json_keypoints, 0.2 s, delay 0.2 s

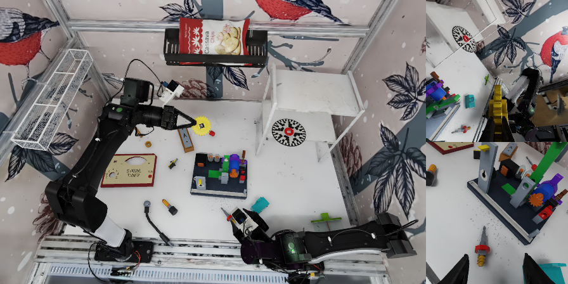R 110 -104 110, 71 47 -52, 65 -72 23, 57. L 325 62 364, 1 -97 -23, -53 -20 83, 8. Camera -108 -19 932, 54 2 -84, 4 -100 0
{"right": {"points": [24.1, -160.6, 172.6, 84.6, -76.3, 101.3, 134.4, -131.6, 119.2]}, "left": {"points": [323.8, 178.7, 391.9, 317.3, 59.2, 375.9, 331.9, 64.6, 353.1]}}

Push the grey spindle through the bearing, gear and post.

{"right": {"points": [21.5, -165.9, 149.2, 68.9, -80.1, 69.8, 119.5, -138.8, 74.5]}, "left": {"points": [323.7, 178.7, 391.9, 319.3, 59.9, 372.7, 329.9, 63.9, 356.2]}}
